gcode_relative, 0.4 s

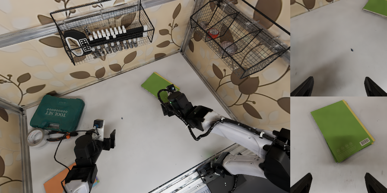R 376 -237 99, 65 -12 -75, -9 -99 7, 85. L 380 128 93, 65 -43 -63, -55 -83 0, 85. Camera 170 16 766, 40 -19 -90, -43 -90 1

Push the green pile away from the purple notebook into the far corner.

T1 G91 G1 X73.2 Y5.2 Z-42.3 A-5.7 B-0.7 C17.1 S84.5
T2 G91 G1 X0.0 Y0.0 Z0.0 A0.0 B0.0 C0.0 S84.9
